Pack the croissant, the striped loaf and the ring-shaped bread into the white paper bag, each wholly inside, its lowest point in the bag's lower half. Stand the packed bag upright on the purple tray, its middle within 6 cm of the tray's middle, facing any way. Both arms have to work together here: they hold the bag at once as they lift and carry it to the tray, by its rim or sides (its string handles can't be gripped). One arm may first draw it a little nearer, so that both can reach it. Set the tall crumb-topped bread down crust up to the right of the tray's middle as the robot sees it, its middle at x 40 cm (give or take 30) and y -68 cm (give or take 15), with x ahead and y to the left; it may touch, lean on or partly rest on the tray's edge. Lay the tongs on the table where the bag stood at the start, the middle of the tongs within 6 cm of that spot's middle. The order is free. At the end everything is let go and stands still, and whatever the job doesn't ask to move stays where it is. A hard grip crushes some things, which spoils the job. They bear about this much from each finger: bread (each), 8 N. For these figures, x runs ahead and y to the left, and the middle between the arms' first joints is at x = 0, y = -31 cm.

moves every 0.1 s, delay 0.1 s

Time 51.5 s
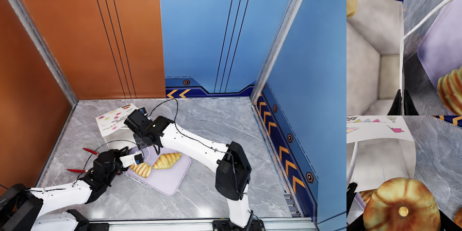C548 R474666368486581557593490537078 L444685366522535591523589460002

R491492493499497503500
R491492495499497503500
R495494497499498503500
R498496499
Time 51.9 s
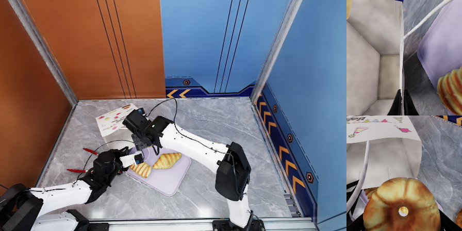C548 R472664366484581556592492539078 L444685366522535591523589460002

hold
hold
hold
hold
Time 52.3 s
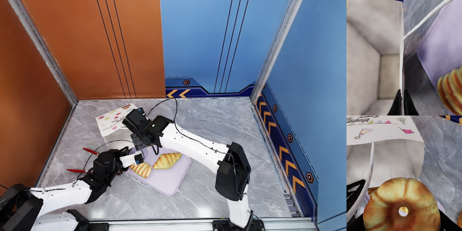C548 R471664366482582555592493540078 L444685366522535591523589460002

hold
R497500502502499501500
R493501504504498502500
R485504508507496504500
R480506512509495505500
R474506515511494507500
R469504518513493508500
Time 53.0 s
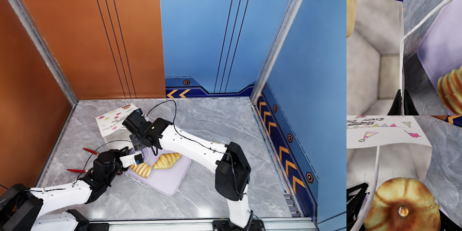C548 R468666368478579557590494542078 L444685366522535591522589460002

R469507520511494507500
R470511523510495505500
R473517524507497503500
R476519524504498502500
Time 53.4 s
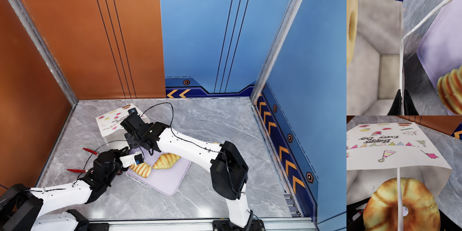C548 R460668372470572563588496547078 L444685366522536591522589460002

R478515523503499502500
R479508523503499503500
R482504522503500503500
R485504521503500503500
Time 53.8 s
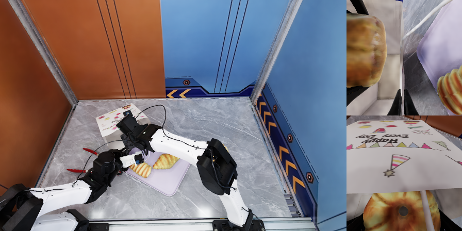C548 R454674377469572563587495549078 L444685366522536591522589460002

R488505518502500502500
R491506514
R493504511
R495502509
